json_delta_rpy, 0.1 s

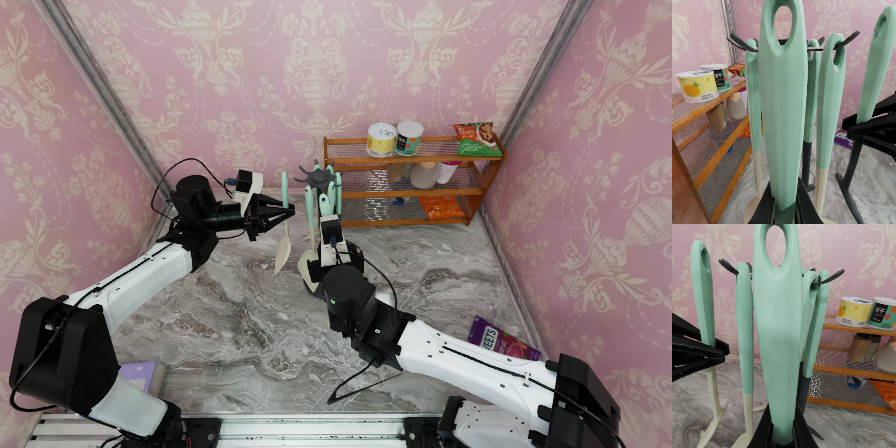R 317 -42 317, 99 16 -3, 16 -98 6, 13. L 383 48 314, 18 -98 -2, -98 -18 -2, 13. Camera -47 -55 795, 63 0 -78, 0 -100 0

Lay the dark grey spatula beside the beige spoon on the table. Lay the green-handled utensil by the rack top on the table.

{"right": {"position": {"x": -9.5, "y": -2.9, "z": 0.0}, "rotation": {"roll": -0.3, "pitch": 1.4, "yaw": 0.9}, "grip": 0.00}, "left": {"position": {"x": -2.1, "y": 13.3, "z": -1.5}, "rotation": {"roll": 1.5, "pitch": 0.4, "yaw": 1.0}, "grip": 0.00}}
